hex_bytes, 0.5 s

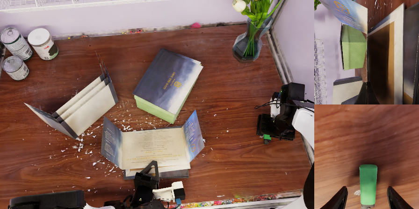R 364 853 303, 3 99 14, 98 0 -19, 63. L -26 818 182, 26 30 92, 1 95 -31, 1. Camera 874, -2 90 43, 100 2 0

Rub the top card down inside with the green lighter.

80080080080080080052B80481E80C800800800FFF
